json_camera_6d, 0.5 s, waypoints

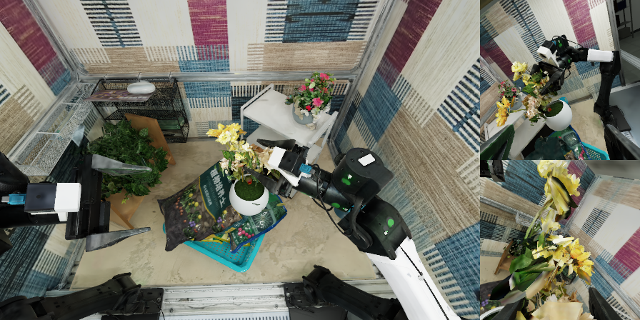R 35 -6 454, -88 -40 25, 43 -90 8, 60. L -157 62 352, 99 -5 11, 8 97 -23, 91. Camera 893, -1 -62 -78
{"right": {"position": [0.035, -0.006, 0.454], "rotation": [-0.190, -0.181, -0.965, 0.430, -0.899, 0.083], "gripper": 0.060}, "left": {"position": [-0.157, 0.062, 0.352], "rotation": [0.094, -0.235, -0.967, 0.077, 0.971, -0.228], "gripper": 0.091}}

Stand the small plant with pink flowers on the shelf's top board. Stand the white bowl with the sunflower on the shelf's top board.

{"right": {"position": [0.070, -0.063, 0.476], "rotation": [-0.342, -0.241, -0.908, 0.705, -0.705, -0.079], "gripper": 0.020}, "left": {"position": [-0.156, 0.065, 0.347], "rotation": [0.073, -0.233, -0.970, 0.053, 0.972, -0.229], "gripper": 0.092}}
